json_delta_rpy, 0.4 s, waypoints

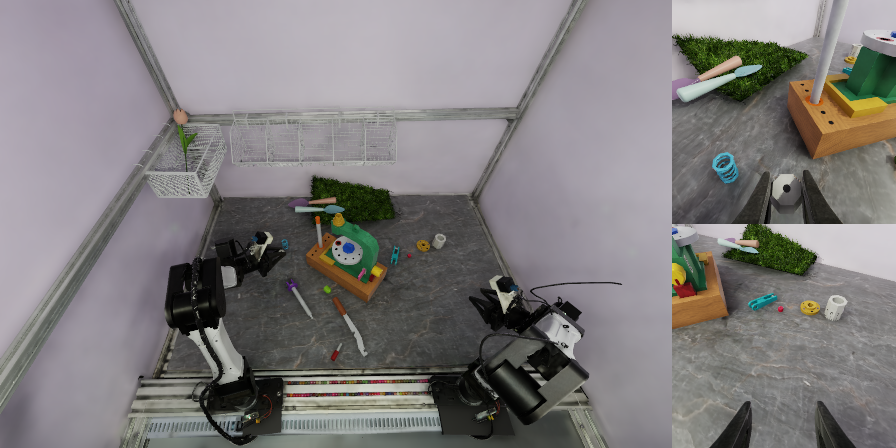R 220 -363 130, 79 45 -42, 50 -87 0, 42. L 412 245 88, 55 -79 -29, -81 -59 6, 20. Camera -113 59 888, 63 -1 -78, -2 -100 0

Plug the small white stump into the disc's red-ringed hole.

{"right": {"position": {"x": -0.1, "y": 0.0, "z": -0.2}, "rotation": {"roll": 0.1, "pitch": -0.1, "yaw": 0.0}, "grip": 0.47}, "left": {"position": {"x": -22.3, "y": -138.2, "z": 102.8}, "rotation": {"roll": 0.1, "pitch": -3.2, "yaw": -19.8}, "grip": 0.19}}
